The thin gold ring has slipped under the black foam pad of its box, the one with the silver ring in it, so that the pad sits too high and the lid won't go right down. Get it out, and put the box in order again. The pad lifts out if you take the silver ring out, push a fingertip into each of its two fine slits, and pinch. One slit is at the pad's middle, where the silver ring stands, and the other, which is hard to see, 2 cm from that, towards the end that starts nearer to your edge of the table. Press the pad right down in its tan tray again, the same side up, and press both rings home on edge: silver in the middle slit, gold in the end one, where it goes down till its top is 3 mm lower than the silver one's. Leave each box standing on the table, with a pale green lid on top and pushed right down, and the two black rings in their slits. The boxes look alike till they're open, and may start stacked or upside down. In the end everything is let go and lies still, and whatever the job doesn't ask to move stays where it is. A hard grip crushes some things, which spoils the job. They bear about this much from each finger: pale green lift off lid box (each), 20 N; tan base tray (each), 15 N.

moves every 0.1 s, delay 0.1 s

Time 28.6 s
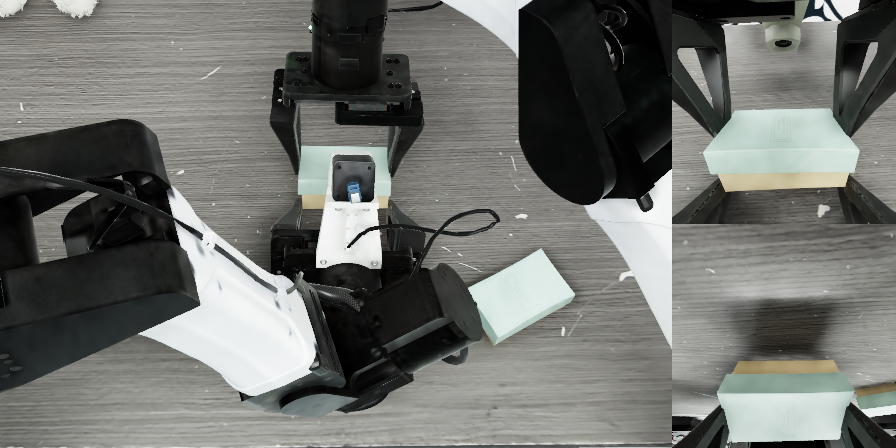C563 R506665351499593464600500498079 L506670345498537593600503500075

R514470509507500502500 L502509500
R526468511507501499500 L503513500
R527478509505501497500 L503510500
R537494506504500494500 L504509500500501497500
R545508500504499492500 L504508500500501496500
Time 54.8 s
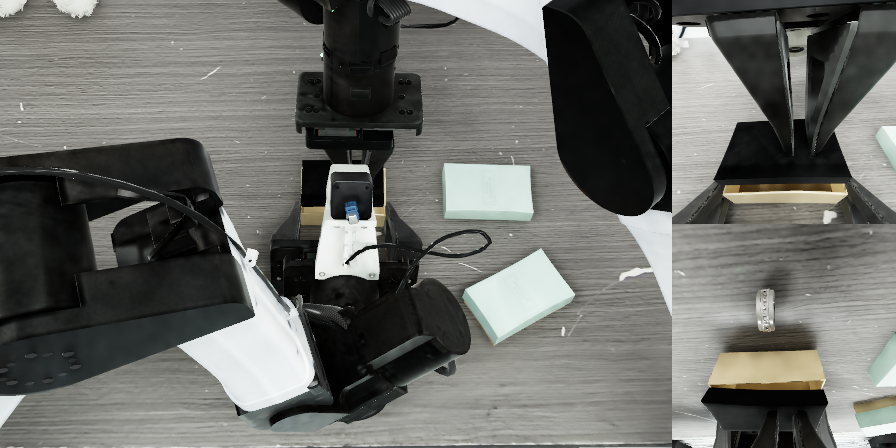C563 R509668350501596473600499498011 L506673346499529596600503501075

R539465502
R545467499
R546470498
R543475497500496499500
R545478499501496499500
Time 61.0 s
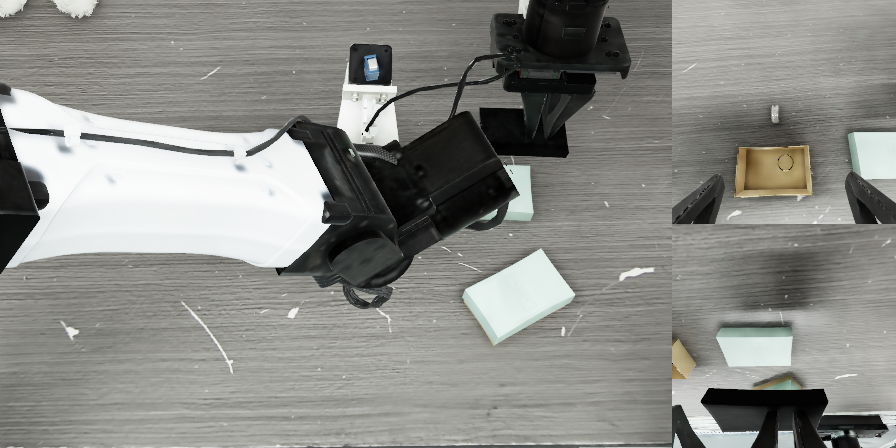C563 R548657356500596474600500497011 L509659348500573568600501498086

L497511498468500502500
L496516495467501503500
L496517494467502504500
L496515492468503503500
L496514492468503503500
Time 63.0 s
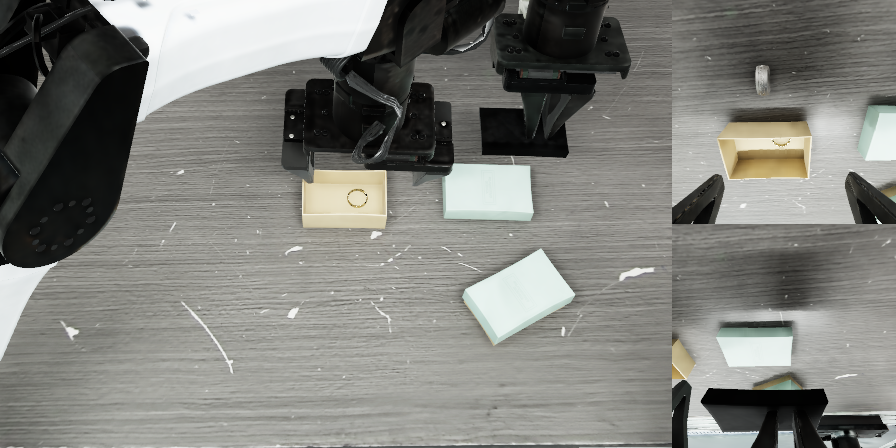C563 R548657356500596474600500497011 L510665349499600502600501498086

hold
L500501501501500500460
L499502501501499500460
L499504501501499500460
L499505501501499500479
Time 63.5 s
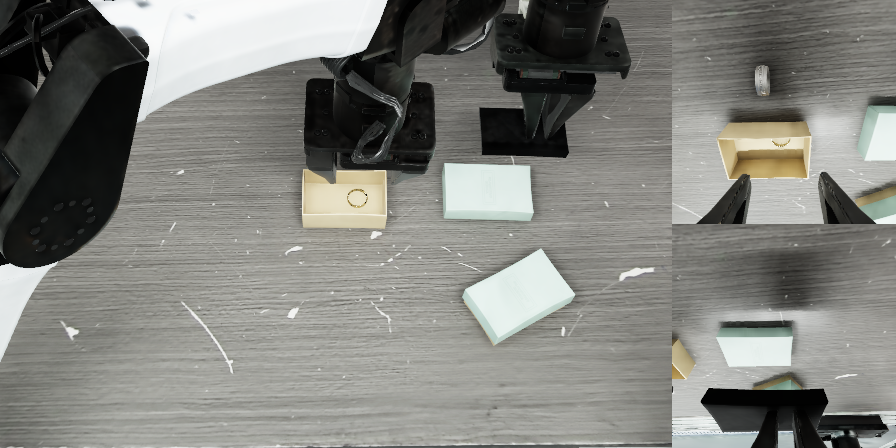C563 R548657356500596474600500497011 L510665350499600502600501498043

L498506501501499500488
L497508500
L496509499
L496509499
L496509499
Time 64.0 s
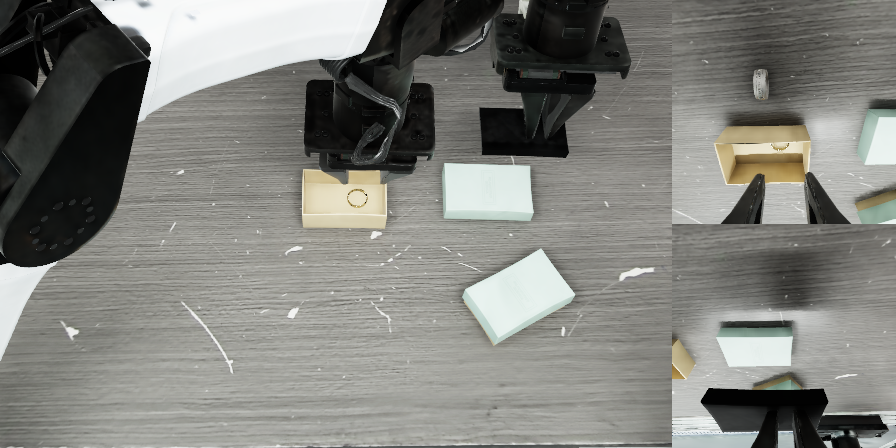C563 R548657356500596474600500497011 L510666350500600503600500498027

L496509500
L496514499
L497518500
L497517499
L498518499
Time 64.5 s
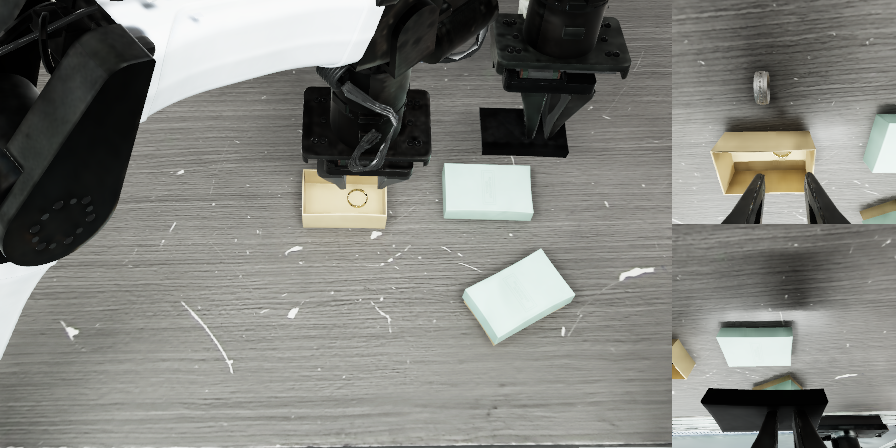C563 R548657356500596474600500497011 L510669350500600503600500498027

L497517499
L497517499
L497515499
L498514499
L498513499
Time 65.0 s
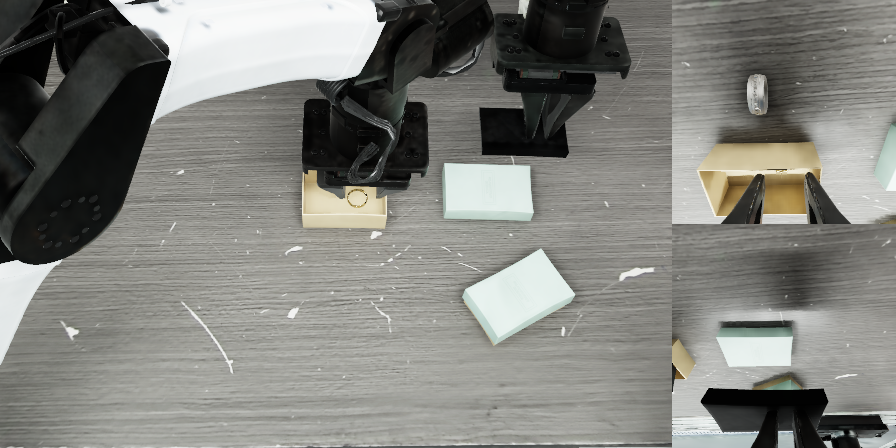C563 R548657356500596474600500497011 L510673350500600503600500498027

L497514499
L496514498
L496512498
L496510498
L497508498
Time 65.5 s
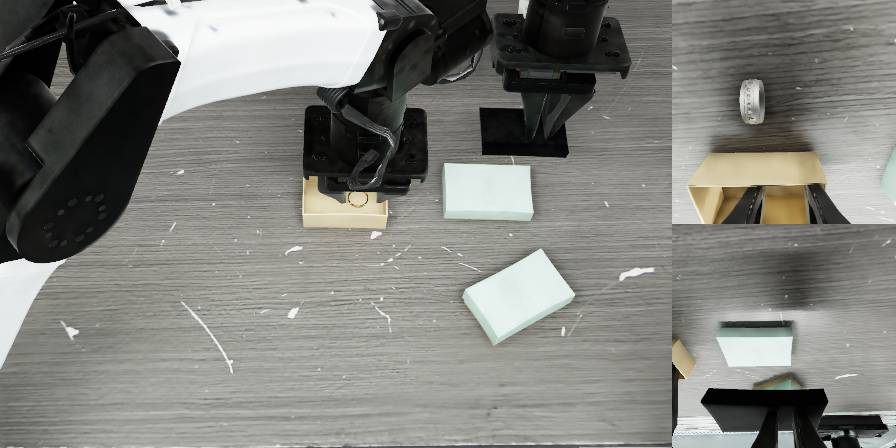C563 R548657356500596474600500497011 L510675350500600503600500498027

L496507498
L496507498
L496508497
L496506498
L497504499
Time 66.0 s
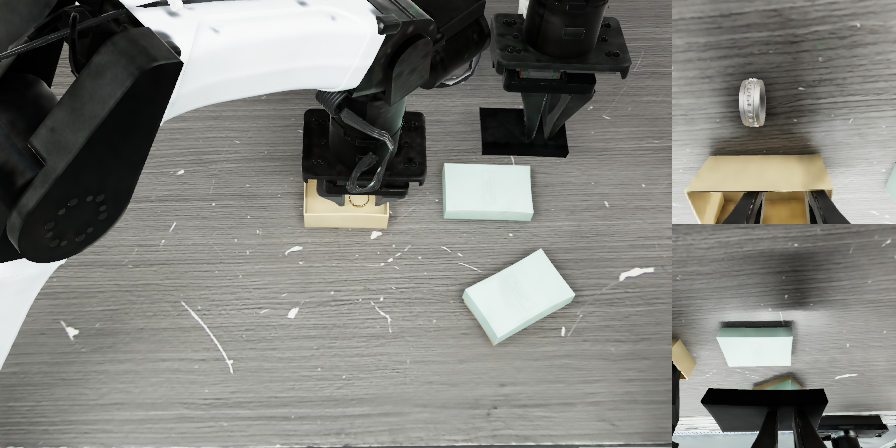C563 R548657356500596474600500497011 L510676350500600503600500498027

hold
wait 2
L499501501500499500495
L499500501500499500495
L499500501500500500492
L499500500500500500492
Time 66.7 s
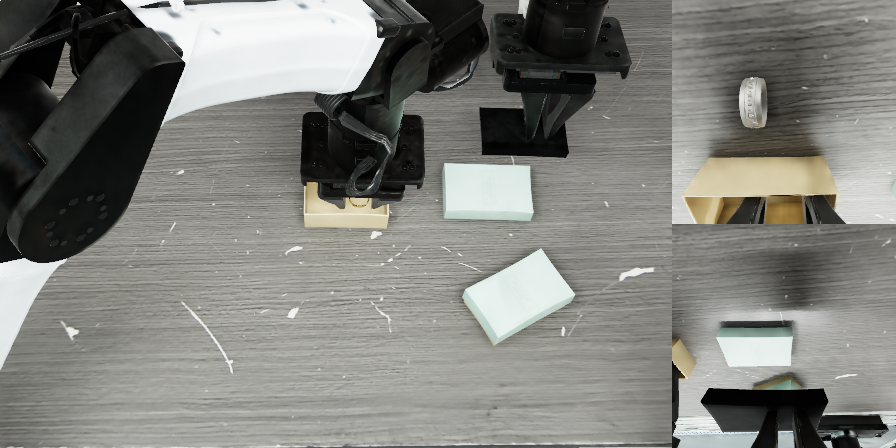C563 R548657356500596474600500497011 L509677350500600503600500498022

L499501500500500501492
L499501500500500501492
L499500500500500501495
L499500500500500501495
L499500500500500501506
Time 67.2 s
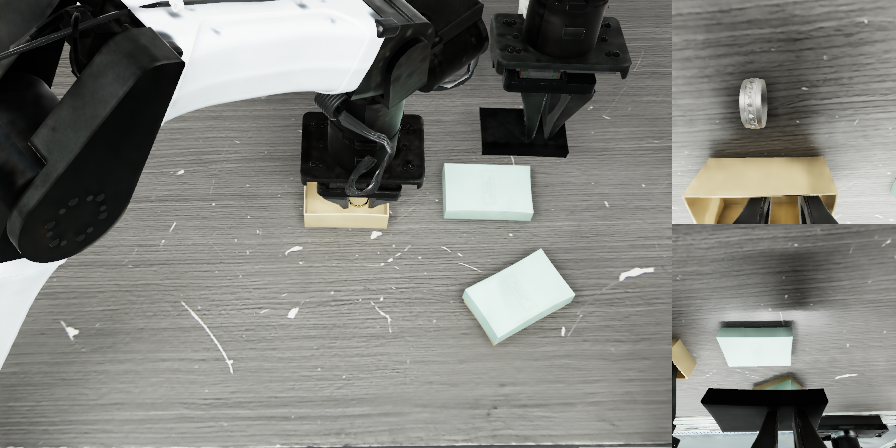C563 R548657356500596474600500497011 L509677350500600503600500498017

hold
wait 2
L499490500
L499480500
L499466500
L502453501
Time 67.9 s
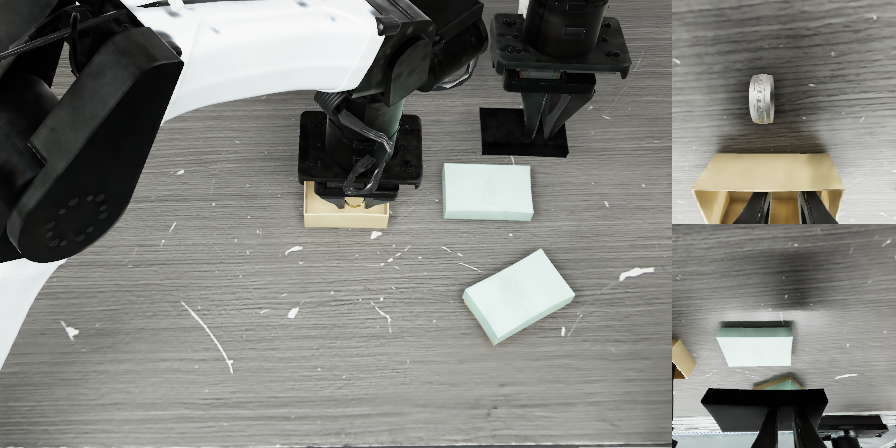C563 R548657356500596474600500497011 L508676349498600502600502498017

L503449501
L499454498506504495500
L495459494512508492500
L492463491517512490500
L496466494521515487500
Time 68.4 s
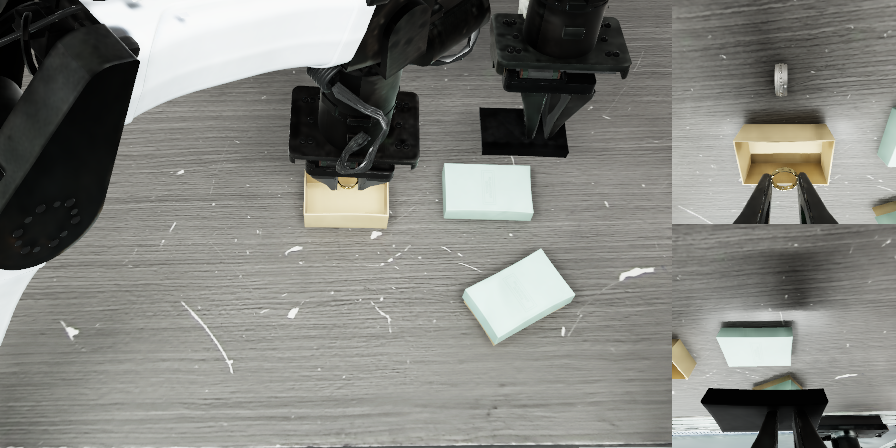C563 R548657356500596474600500497011 L505666348497600505600503496017

L502470497524517485500
L504474498524518484500
L505475500525518484500
L506475502526518484500
L507475502526519483500
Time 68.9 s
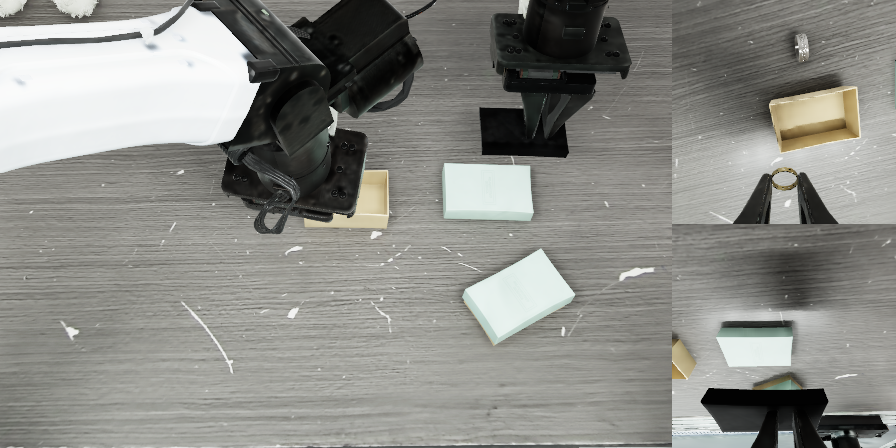C563 R548657356500596474600500497011 L497663342508597524598497479017

L508474502526519483500
L508474502526519483500
L509474501527519483500
L509474500527519483500
L509473500527519483500
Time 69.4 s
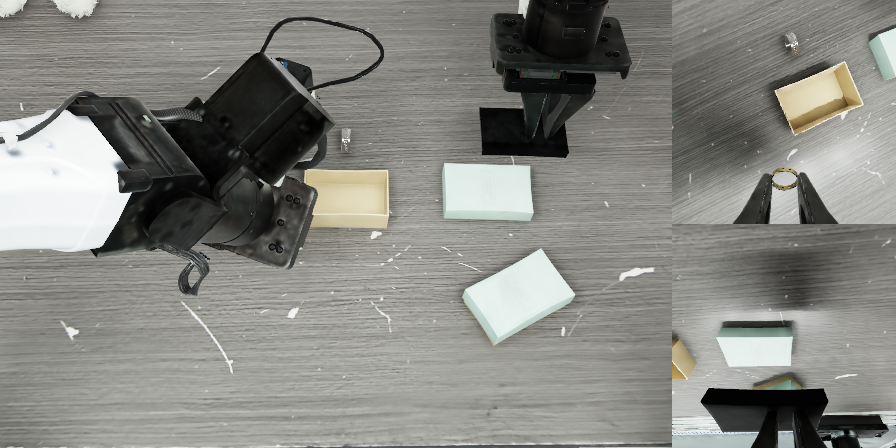C563 R548657356500596474600500497011 L491663338525587541591494459017

R485501498502500499500 L510472501526518483500
R470502497503500498500 L511471502525517483500
R464503496504500498500 L513471503522515484500
R459504498505500497500 L513471502521515484500
R460505499506502496500 L512471500521516484500
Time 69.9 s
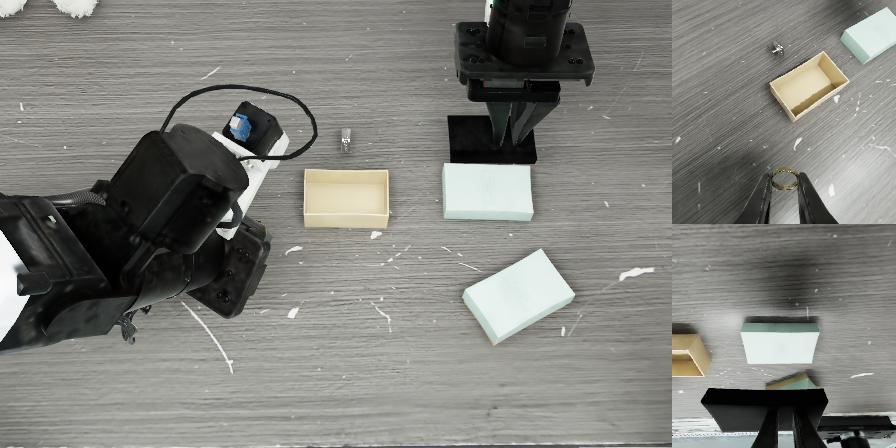C563 R539658354502597475600498500011 L487664334541575553582496443017

R465505501506503496500 L511472499520515484500
R463506500506503496500 L511472498520516484500
R465506500506503496500 L511471498520515484500
R467507501506503496500 L511471498520515485500
R478505501505503497500 L514470499517513486500
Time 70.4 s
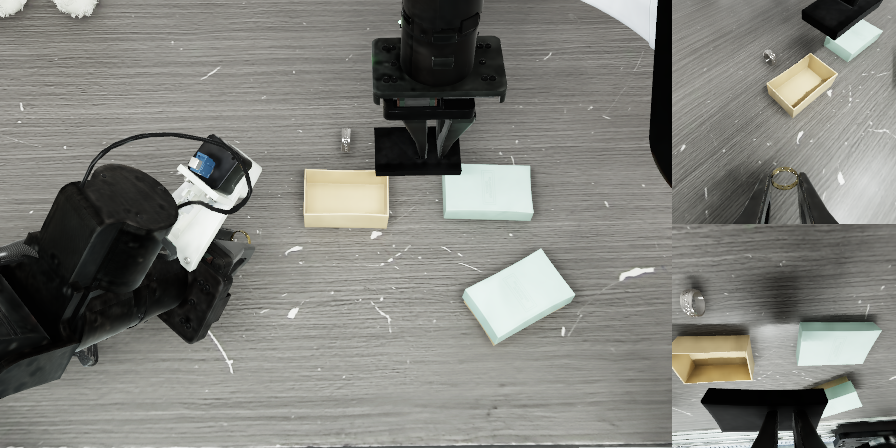C563 R523660352505598480600495500011 L483665332552563557574499433017

R484507502504503497500 L517468502514510488500
R487508503504503497500 L518468503512508489500
R487509504504502497500 L516471503510507490500
R487509502504501498500 L514474502508506490500
R488507502504501498500 L513475501507506491500
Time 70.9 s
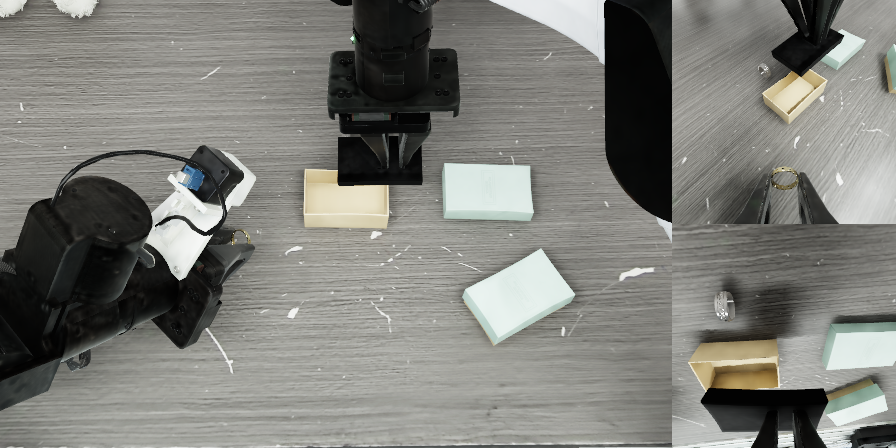C563 R517662352508598483600492498011 L484663332557557559571502429017

R489505503504501499500 L511479501506504492500
R490505504504501499500 L507486501505503495500
R491506503504501499500 L504494500502502497500
R491506503504501498500 L501498499
R493505503503501499500
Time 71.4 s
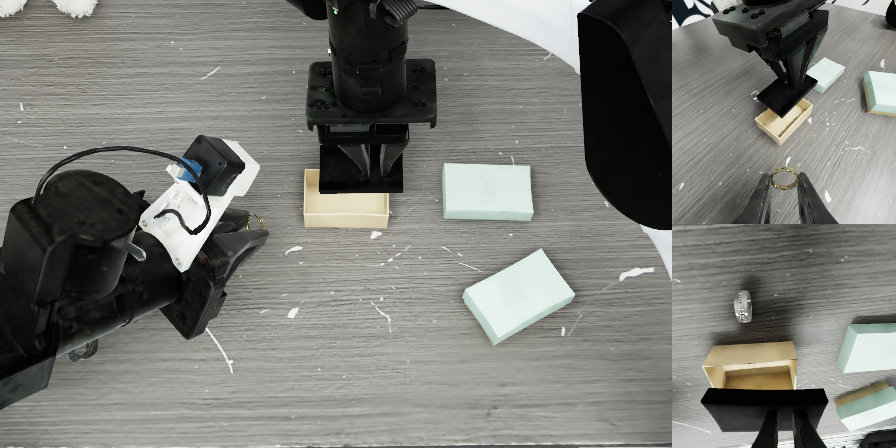C563 R513664351509598484600491498011 L487657332565548559567501426017

R495503504503500499500
R498502504 L499502500
R499501504 L499502500
R499501504 L499502500
R498501504 L499502501
R498501503 L499502501
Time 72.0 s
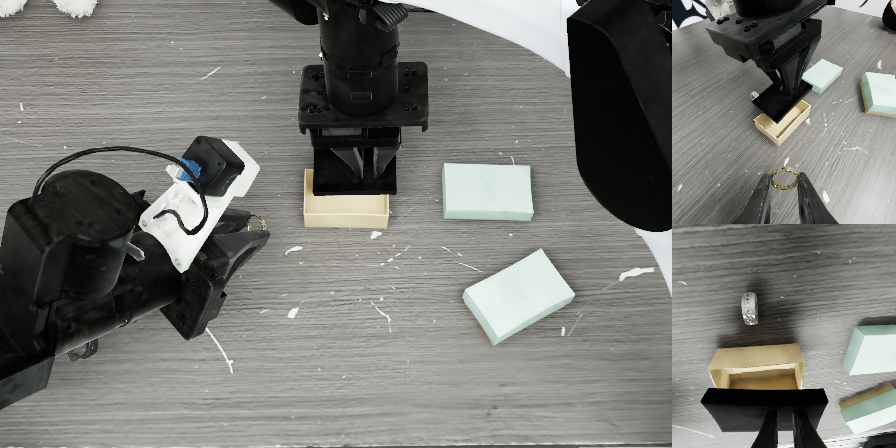C563 R512665351509599486599490498011 L488657332566548558566500425017

R499501502 L499502500
hold
hold
hold
hold
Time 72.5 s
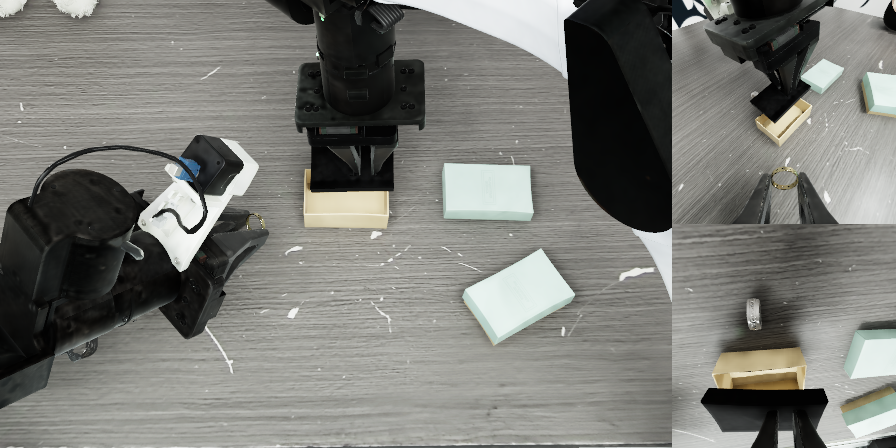C563 R511665352510599488599490498011 L487657332565548559567500425017

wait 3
R501504499501500500500
R501507499
R501508499502499500500
R500506500503499501500
R500506500504498502500
R499504501504498502500
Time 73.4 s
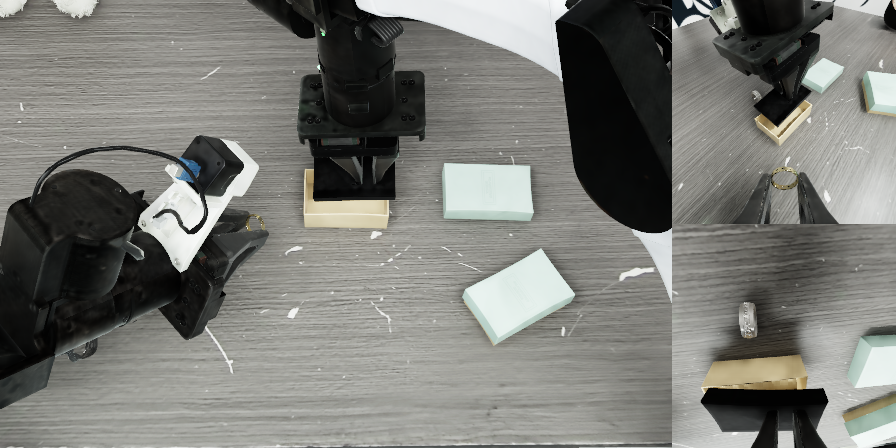C563 R512669351511599488599489498011 L487657332565548559567500425017

R499499502504499502500
R499499501503499501500
R499499501503499501500
R499498501503499501500
R499498501502499501500
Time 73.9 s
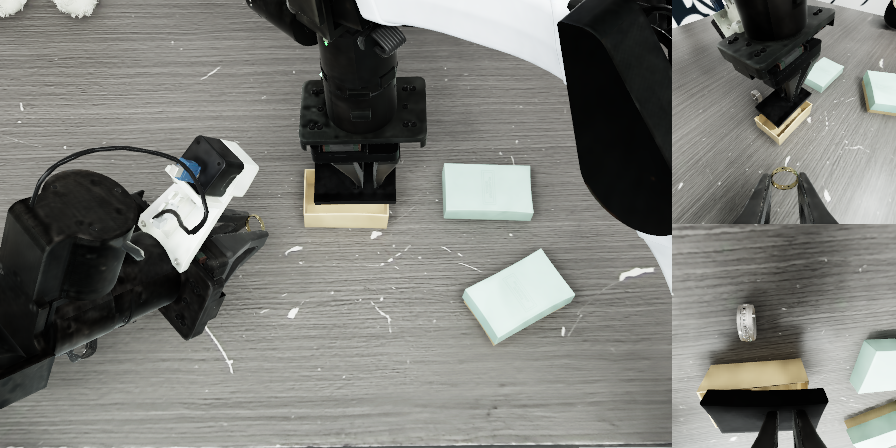C563 R512670351510599490599490498011 L487657332565548558567500425017

R499498501
R499498501
R499498501
R499498501
R499498501
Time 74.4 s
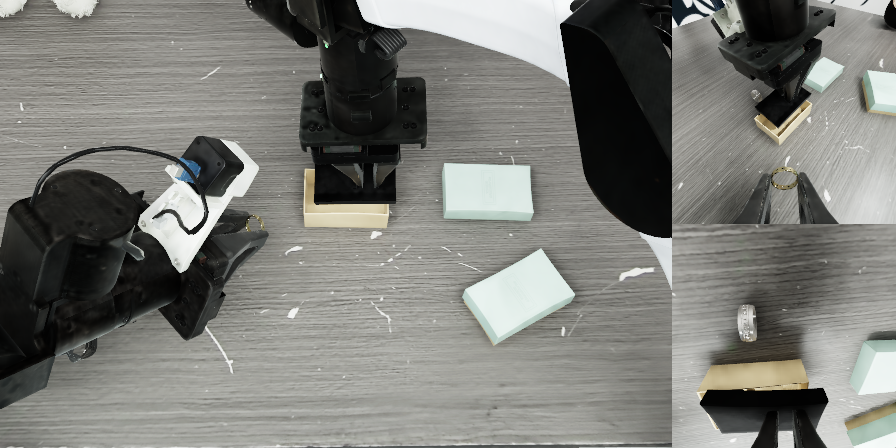C563 R512670351510599491599490498011 L487657332565548558567500425017

R499498501
R499498501
R499498501
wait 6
R497499498
R494499495
R492499493
R491499491
R492499490
R494499490
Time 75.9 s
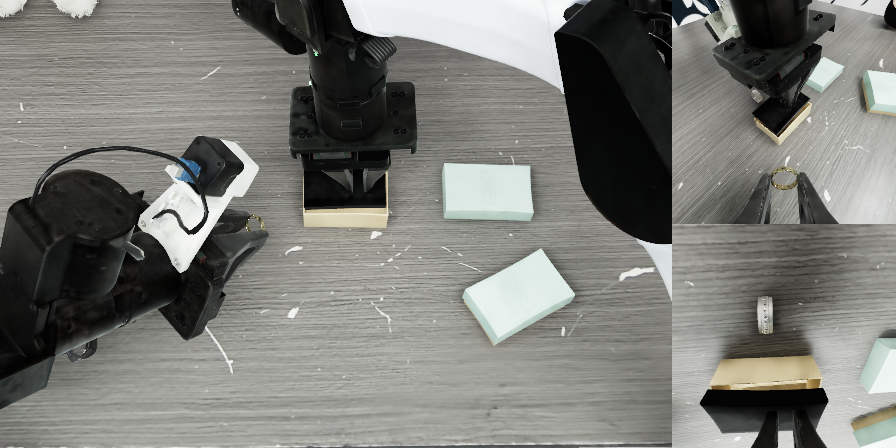C563 R509670350509599492600491501011 L487657332565548558567500425017

R495500492
R495502493
R496505494
R496507495
R496510494499503499500
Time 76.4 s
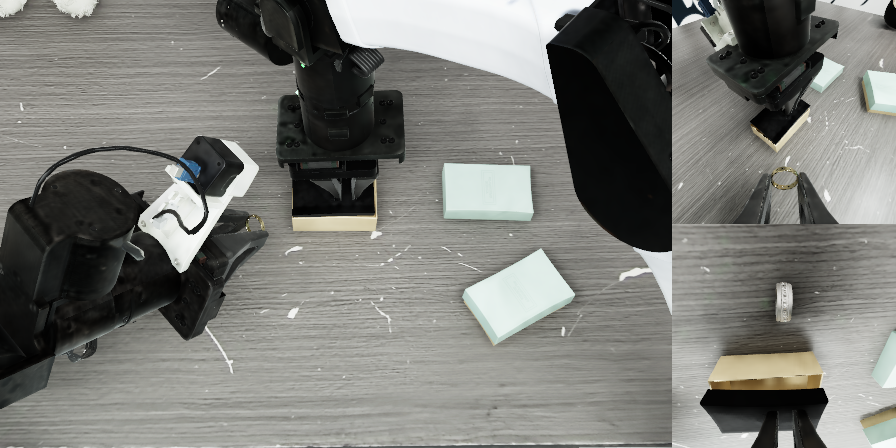C563 R507670348508599493600492501011 L487657332565548558567500425017

R497512494498503499500
R499515494495503501500
R502517493491503502500
R504519493487503504500
R505521494486502504500
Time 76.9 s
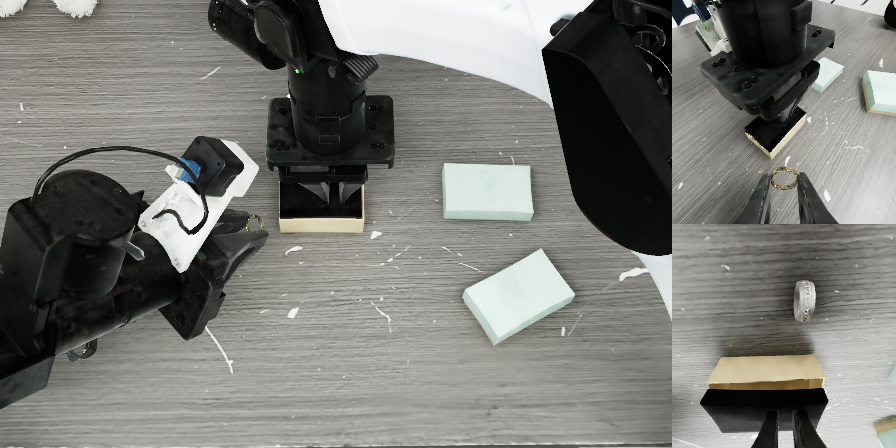C563 R504671348504600493600496500011 L487657332565548558567500425017

R507521494487502503500
R507522493489501501500
R505522491489500501500
R505521491490500500500
R506520492491500499500
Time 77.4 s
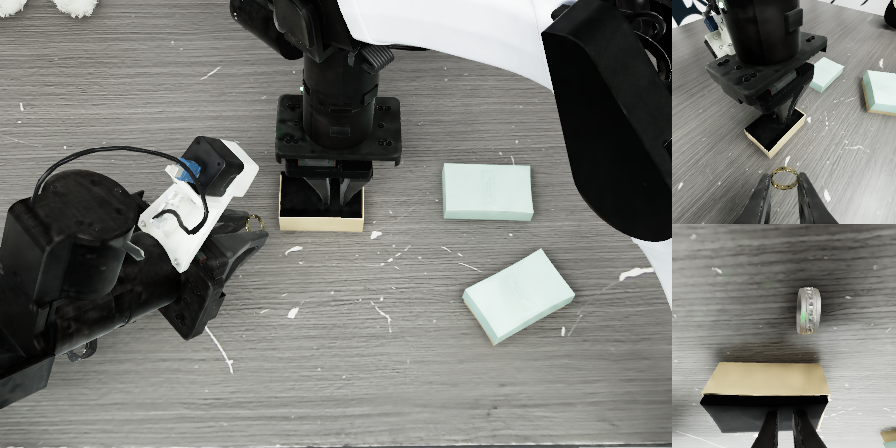C563 R504673348498599486600502499011 L487657332565548558567500425017

R507517492493501498500
R507515492494501498500
R507514493494501498500
R507513493494501498500
R507512494494501498500
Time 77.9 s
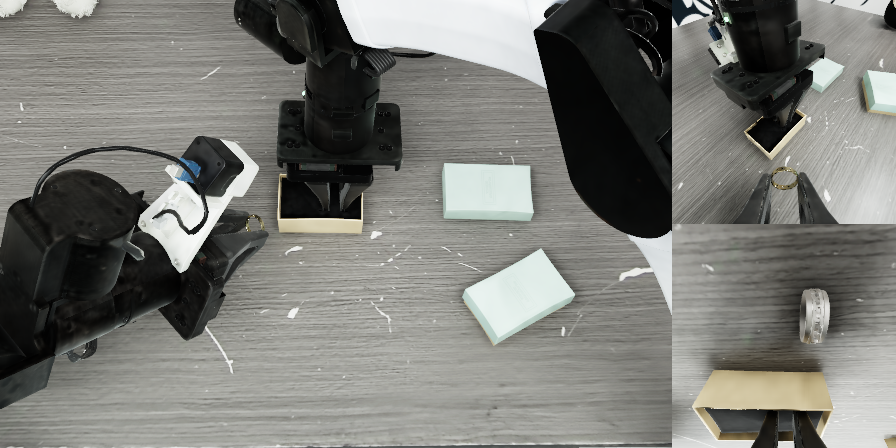C563 R504675348497599484600503500011 L487657332565548558567500425017

R507512494494501497500
R506511494495500497500
R505508494497500497500
R505506495497500497500
R505506495498500497500
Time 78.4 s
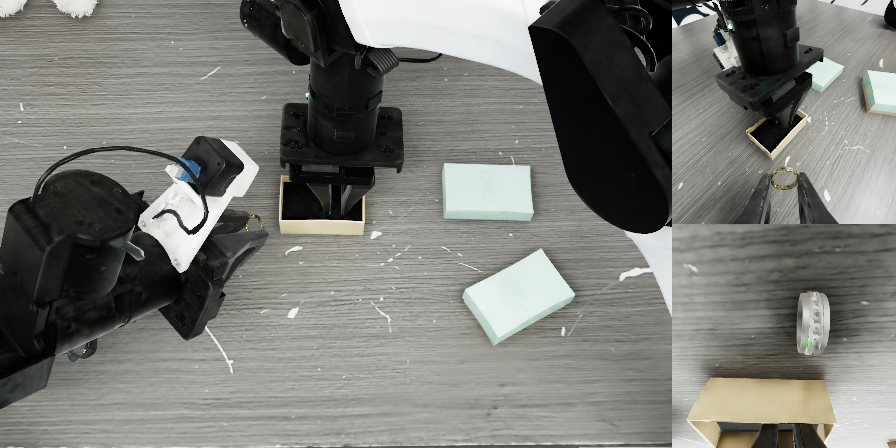C563 R505676348496598481600503499011 L487657332565548558567500425017

R505506495498500497514
R505505495498500497500
R505505495498500497500
R506505495498500497495
R506505495498500497495
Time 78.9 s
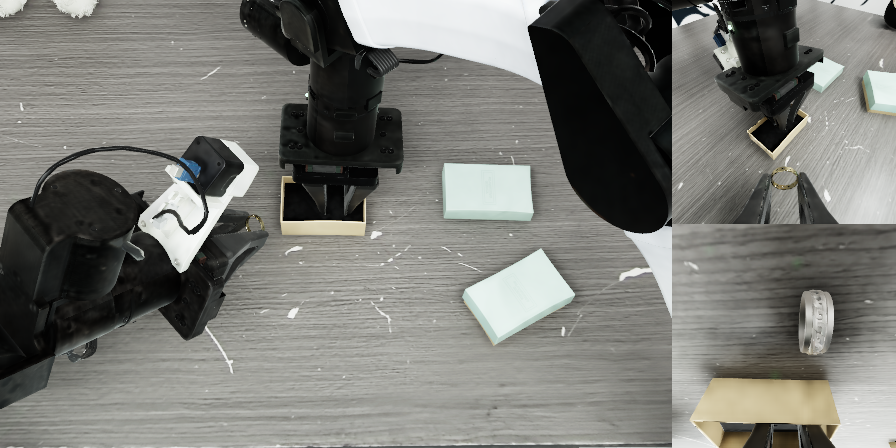C563 R504676347496598480600504498018 L487657332565548558567500425017

R506505495498500497500
R504505496498500497500
R504505496498500497500
R504505496498500497500
R504505496498500497500
R504505496498500497500
R504505496498500497500
R504505496498500497500
R504505496498500497500
R504505496498500497500
R504505496498500497500
R504505496498500497500
R502499498498500497500
R500493501498500497500
R500486501
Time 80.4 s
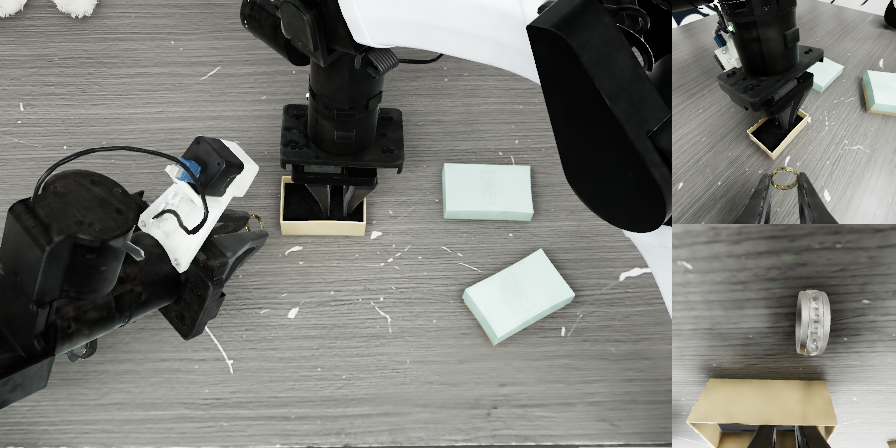C563 R505676347497598479600503498015 L487657332565548558567500425017

R500479500
R500472500
R498466502
R496470504503500502500
R495475505504500503500
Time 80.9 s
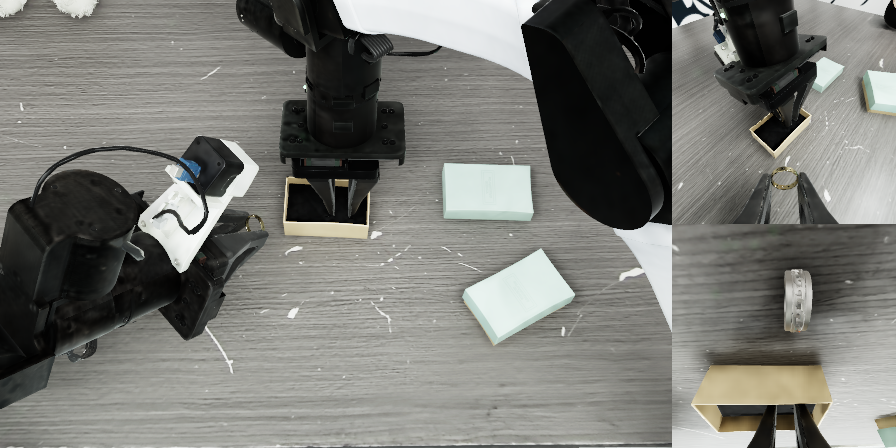C563 R506673346501597475600498498015 L487657332565548558567500425017

R500500500500500500500
R500500500
hold
R498496503
R496493504502500502500
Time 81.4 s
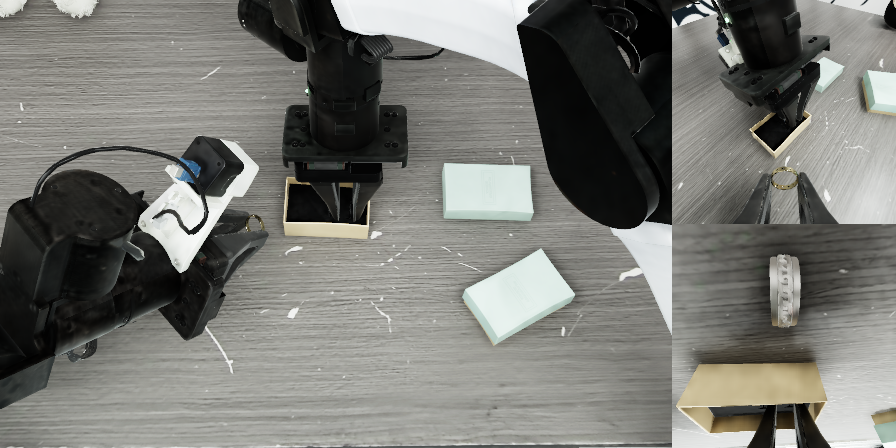C563 R507674345503596473600496498015 L487657332565548558567500425017

R496493504502500502500
R496481504502500502500
R497469504502500502500
R497459504
R499452502
R507452504504494505500 L509492509504503496500
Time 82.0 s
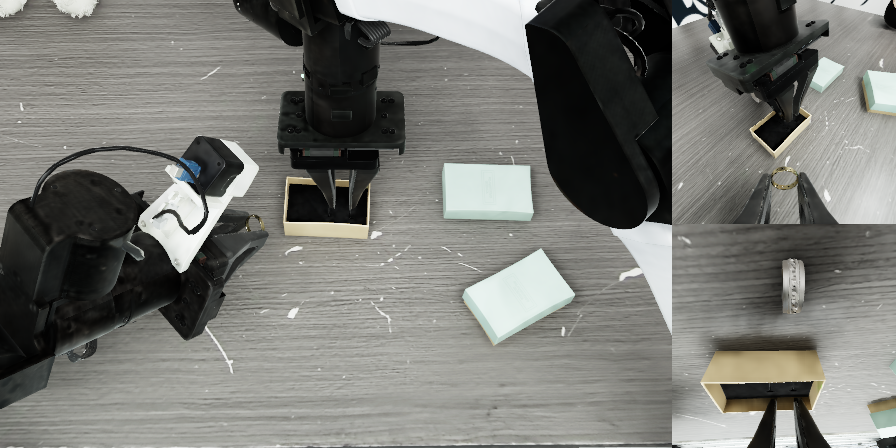C563 R506670346503596474600497498015 L487657332565548558567500425017

R514453507506488509500 L518485517507505491500
R519452511508483512500 L527478526511508486500
R519451515509481514500 L535467531515510482500
R516453515510479514500 L542456536519512478500
R512456513509478514500 L544451536522513476500
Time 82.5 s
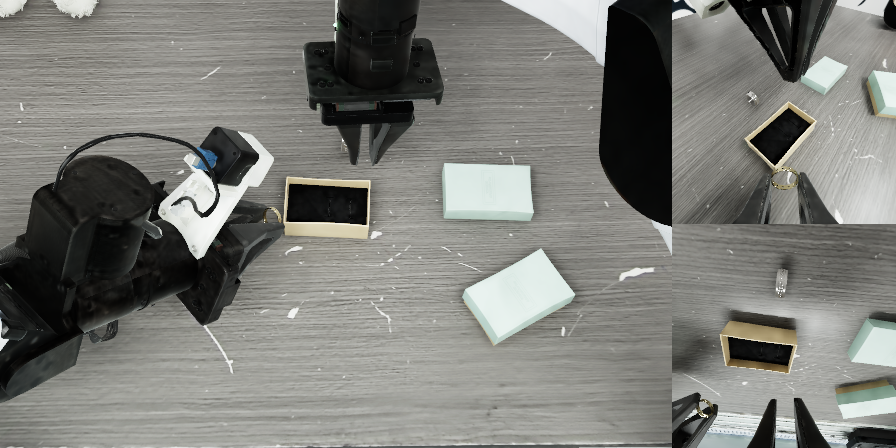C563 R511656350496598479599507512015 L492661338570545555563497423017

R508466507507483510500 L534455526519510480500
R503467505507484510500 L529458522518509482500
R498466505507486511500 L525460519517509483500
R496462506508487512500 L523468520515508485500
R496462507508489511500 L519473516512506488500
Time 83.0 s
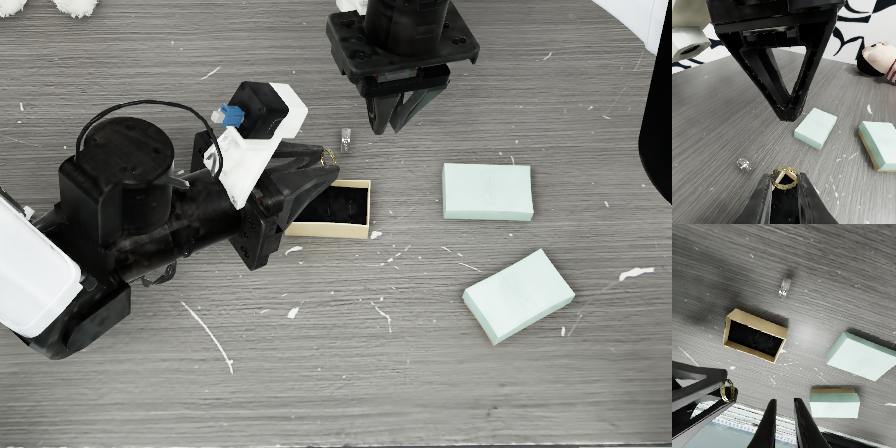C563 R514650353491598482594514532015 L503654348582523553555497417017

R492465503508490511500 L513476509510505491500
R489471499507491510500 L508478506508503493500
R487475497506492510500 L505484504505502495500
R486476497506493510500 L503489504504501496500
R485477498507493510500 L503491504503501497500
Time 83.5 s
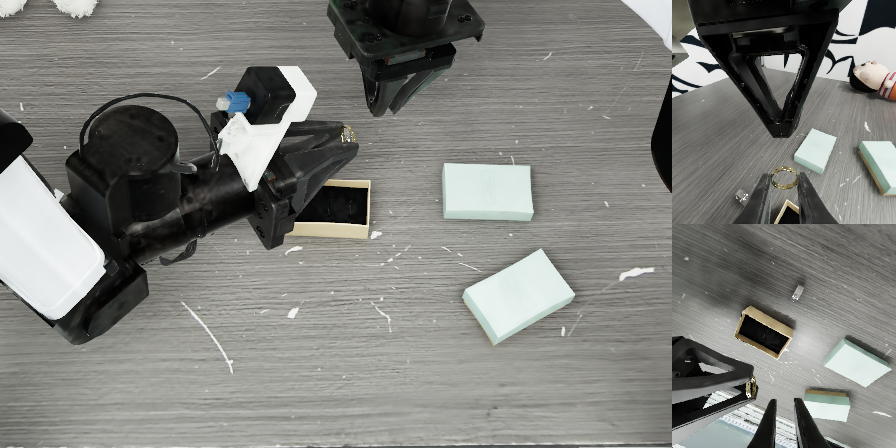C563 R513646354487598484589519542015 L506650350585514551551499414017

R483477497507493510500 L503492504502501497500
R483478497507493509500 L502492504
R486480498506495508500 L501495502
R489481499506497507500
R491481500505498507500
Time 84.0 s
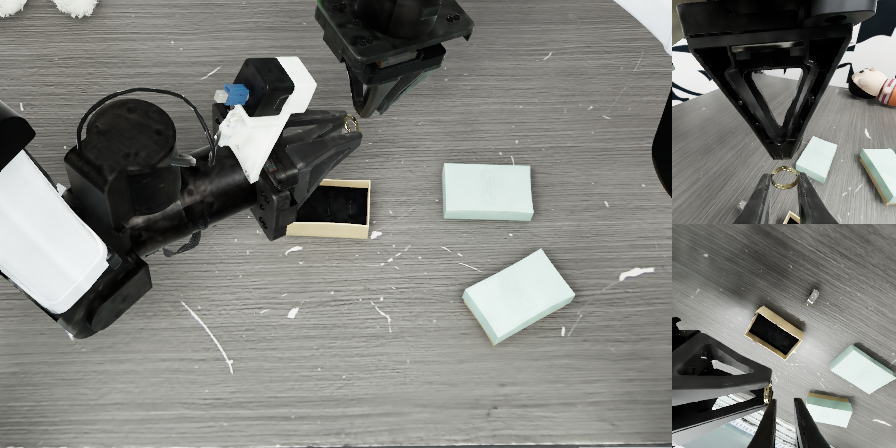C563 R511645353484598485585521548015 L507648351586510550551500414017

R492481500505498507500
R492481500505499507500
R493481500505499506500
R494483500504499505500
R495489500503499504500
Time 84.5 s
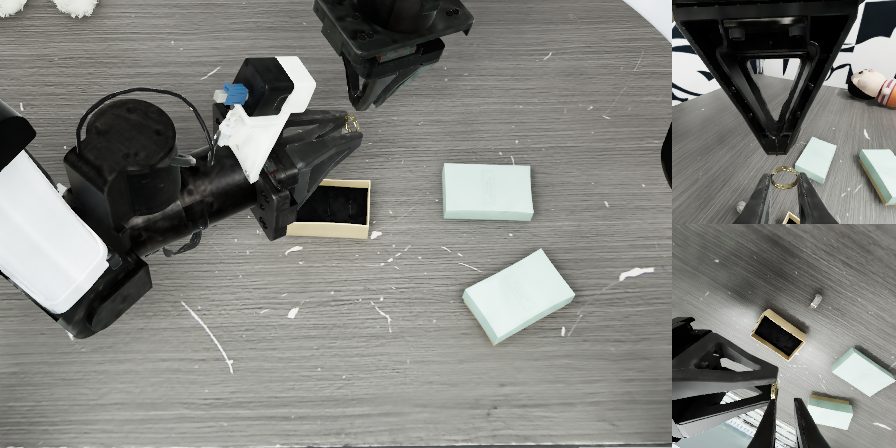C563 R510642354481597488584523549015 L507648351586510550551500414017

R496496500
R498500501
hold
hold
hold
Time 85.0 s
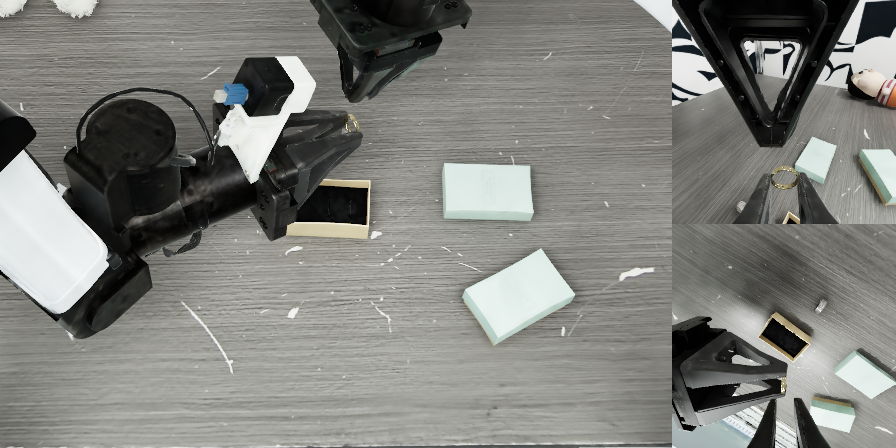C563 R508640354478597490583524550015 L507648351586510550551500414017

hold
hold
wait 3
R500503499
R500508497
R500507497
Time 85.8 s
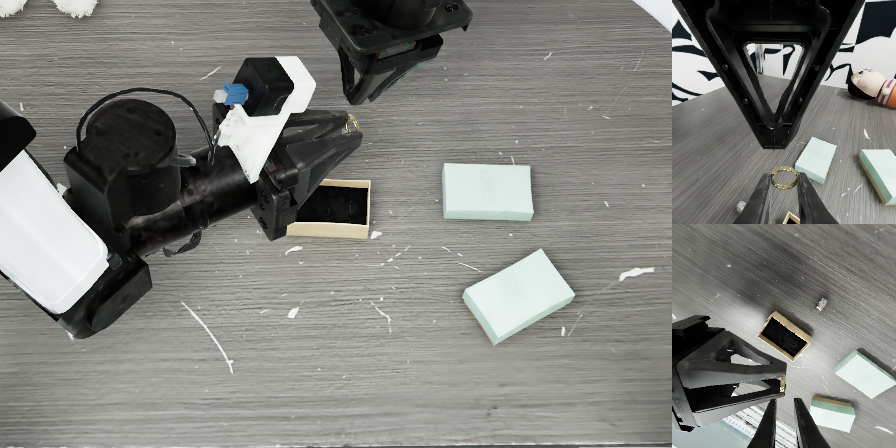C563 R509640353478597489583524550015 L507648351586510550551500414017

R499507497
R497506499
R498507498
R497508499
R497508500
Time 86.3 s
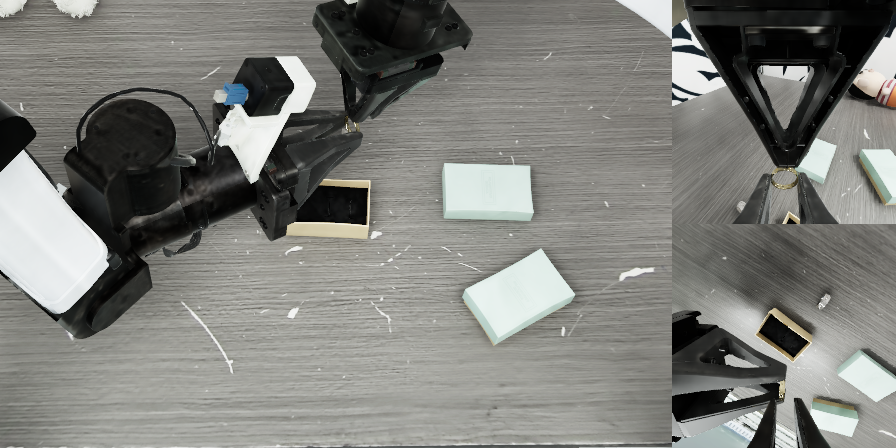C563 R509643351478597489583524551015 L507648351586510550551500414017

R496507501
R497505502
R498502502
R498501502
hold
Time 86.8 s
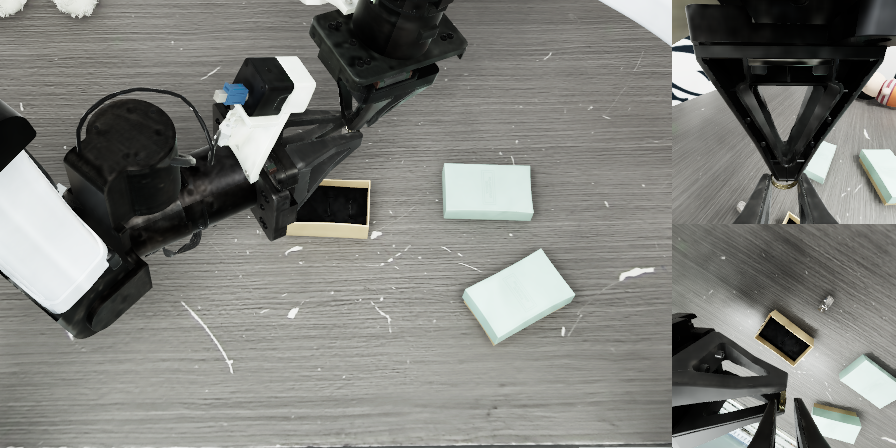C563 R508645351478597489582524552015 L507648351586510550551500414017

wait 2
R500501500499502499495
R500501500499502499495
R500501500500501499495
R500501501500500499495
R500501501500500500495
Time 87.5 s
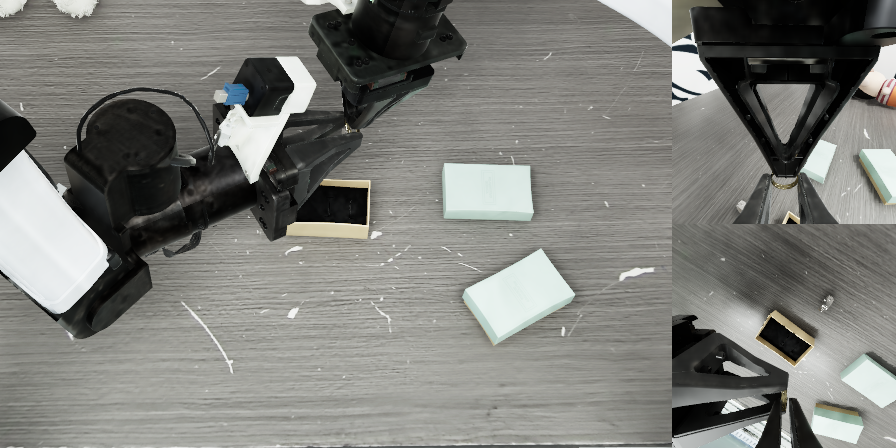C563 R508645351478597489583525550008 L507648351586510550551499414017

R501501502
R501501502
hold
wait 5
L500500500501500500515
L500500500501500500515
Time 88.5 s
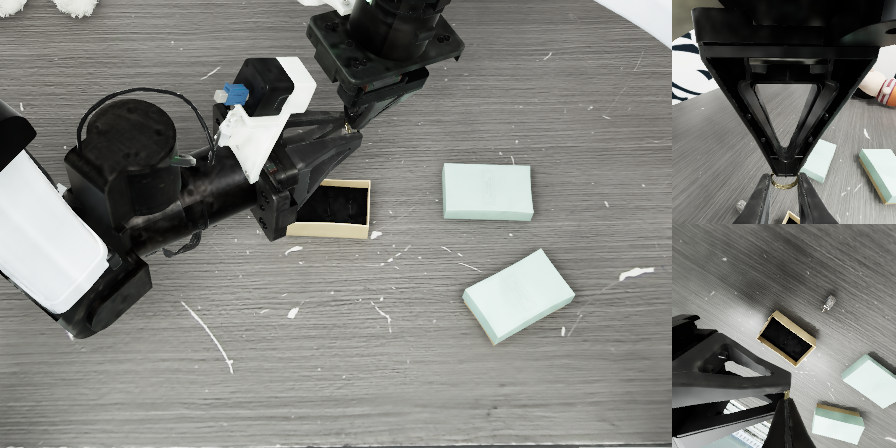C563 R508645351478597489583525550002 L507648351586511550551499414020

L500499500501500500510
R501502499 L500498500
R501503499 L500498500
R501503499 L500498500
R501502499 L500498500
R501502499
R507499503 L490503494
